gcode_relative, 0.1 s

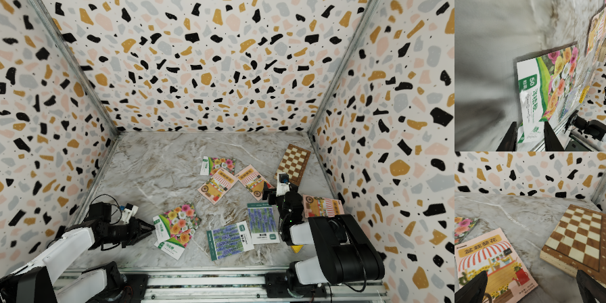R 354 -287 88, 96 3 -28, 4 -100 5, 95. L 177 227 36, 29 -68 -68, 31 -60 73, 27. Camera -57 -59 797, 64 -2 -77, -1 -100 1

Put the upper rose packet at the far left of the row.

T2 G91 G1 X-0.1 Y-0.2 Z-2.7 A0.0 B0.0 C0.0 S26.9
